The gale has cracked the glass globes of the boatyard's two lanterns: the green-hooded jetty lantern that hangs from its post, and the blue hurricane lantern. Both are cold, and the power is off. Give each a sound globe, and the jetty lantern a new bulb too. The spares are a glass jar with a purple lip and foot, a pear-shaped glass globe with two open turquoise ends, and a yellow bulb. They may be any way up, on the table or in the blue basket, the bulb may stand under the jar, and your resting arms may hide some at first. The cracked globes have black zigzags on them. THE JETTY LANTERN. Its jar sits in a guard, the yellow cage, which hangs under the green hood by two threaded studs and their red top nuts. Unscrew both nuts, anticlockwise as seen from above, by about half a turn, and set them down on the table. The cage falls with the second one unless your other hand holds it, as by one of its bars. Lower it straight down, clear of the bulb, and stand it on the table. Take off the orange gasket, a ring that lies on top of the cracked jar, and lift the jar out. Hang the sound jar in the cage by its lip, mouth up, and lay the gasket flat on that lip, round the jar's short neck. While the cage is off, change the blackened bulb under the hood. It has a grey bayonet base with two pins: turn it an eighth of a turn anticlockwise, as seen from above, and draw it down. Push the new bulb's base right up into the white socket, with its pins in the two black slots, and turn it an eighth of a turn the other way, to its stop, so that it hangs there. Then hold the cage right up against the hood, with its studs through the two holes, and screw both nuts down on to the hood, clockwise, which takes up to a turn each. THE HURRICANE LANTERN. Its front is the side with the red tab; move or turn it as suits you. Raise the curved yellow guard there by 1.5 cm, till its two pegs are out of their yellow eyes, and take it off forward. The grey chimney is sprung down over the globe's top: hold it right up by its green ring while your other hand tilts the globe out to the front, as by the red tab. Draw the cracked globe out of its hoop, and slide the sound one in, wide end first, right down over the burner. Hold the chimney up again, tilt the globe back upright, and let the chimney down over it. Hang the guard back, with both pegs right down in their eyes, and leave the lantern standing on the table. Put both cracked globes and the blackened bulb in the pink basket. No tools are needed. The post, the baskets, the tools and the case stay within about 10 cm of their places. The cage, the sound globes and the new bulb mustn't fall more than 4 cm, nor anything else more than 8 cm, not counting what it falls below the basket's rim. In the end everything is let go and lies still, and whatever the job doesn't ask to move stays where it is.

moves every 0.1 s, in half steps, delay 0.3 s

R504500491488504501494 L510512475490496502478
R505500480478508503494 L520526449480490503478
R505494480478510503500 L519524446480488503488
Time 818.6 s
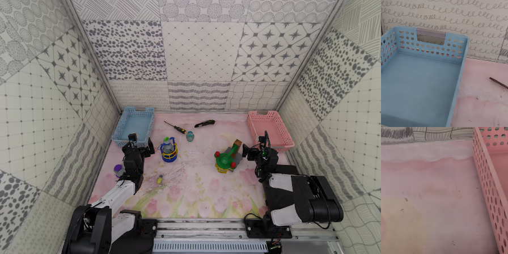C550 R596691380495536593600508503095 L440676376481521596598497520096

R508474483479512505492 L522522439480488503484
R506470482477514506492 L523528434478486503484
R503466479473514507489 L543524433482490501491
R502464475473514507492 L553522439485492498500
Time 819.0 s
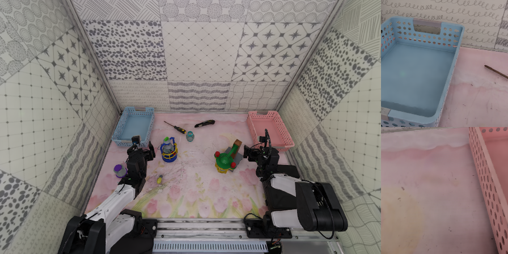C550 R597690378497544590600509498086 L445677369480527594598500521067

R504478476475512506500 L536520456487492497500
R503482472473512507491 L533524467487488497500
R503482470473512507492 L540524478488486495500
R501470473475512506495 L549522483490488494500
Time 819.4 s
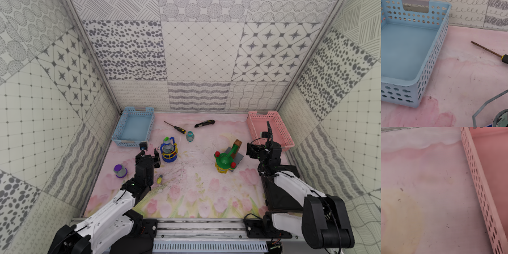C550 R598683376500552586599512492075 L457681360484535592599502517059

R501460471477512508500 L552530493490486494487
R502460468475514508500 L546534501491484496487
R502464467475514506500 L543532508493486496493
R499466463473514507500 L548532510494488493475
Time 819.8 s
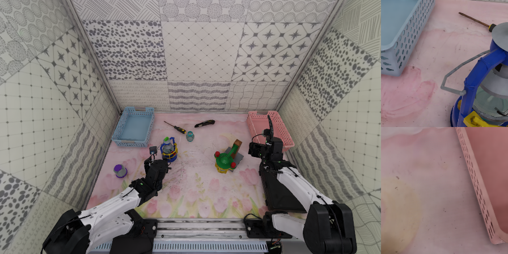C550 R598679374502561579598514486067 L465688356483543588598503518053

R495466458471514507500 L553532513496488493475
R494470458473514507500 L555530515496490493487
R488470452467518508500 L534514512499490494500
R482472445459520510500 L512496507503492495500
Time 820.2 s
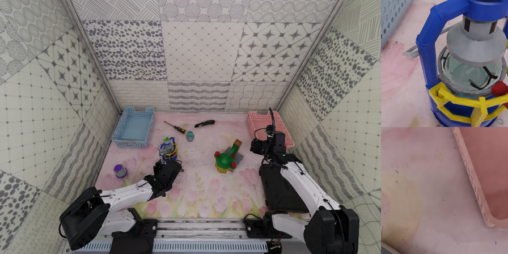C550 R598673371504570572596517479067 L474697357480550584598505520022

R469474436452522512500 L501486504505492497500
R461478427448524515500 L499486502506494499500
R448494416444526514500 L499486502506494500500
R442502411442528515500 L499486504504496501500
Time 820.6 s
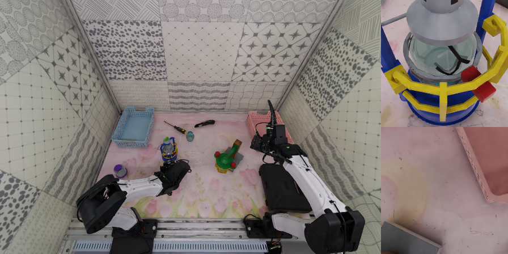C550 R594665368504579562594519470067 L478701358480553583598503522022

R462508425455522509500 L499488504
R463510427459524508493 L500490502
R453508427459524508493 L498496500
R450502441465520509500
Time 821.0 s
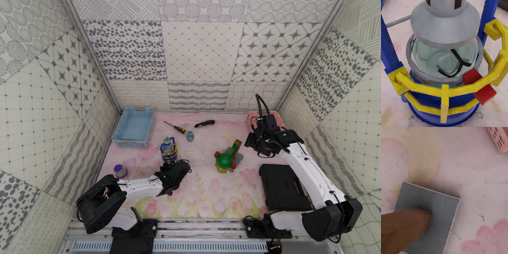C550 R583663361500591542589519459067 L479699358479551583597502523022

R448504441465520509486
R453504438465522509486
R451502438465520509493
R464502449471516507500
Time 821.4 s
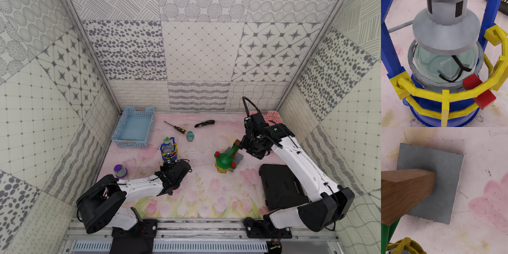C550 R575664355499596529584516449054 L478699358478551583597503524022

R474502455474516504487
R476500461478512502487
R475498465480510501493
R479498468482508501500
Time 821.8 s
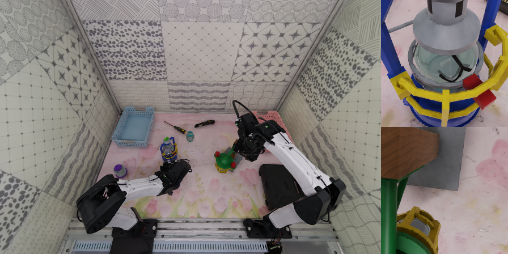C550 R568664350496598517580514441041 L478699358478551583597503524022

R486498469484508500500
R486496470485508500500
R487496472485506500500
R487498472485506500500
